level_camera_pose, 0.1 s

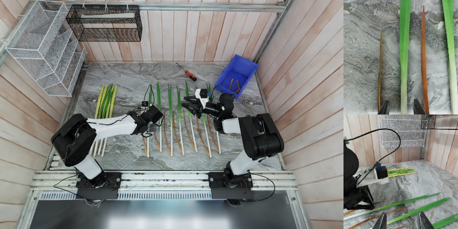R 68 710 462, -95 1 32, 32 2 95, 31. L -125 857 415, -3 87 49, 100 1 4, 27. Camera 895, 0 88 48, 100 -1 0
R517678365405501532532502595031 L469714354497587549600501504027

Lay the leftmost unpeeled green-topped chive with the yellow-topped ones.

R517678365405501532532502595032 L469715354497587548600501504028
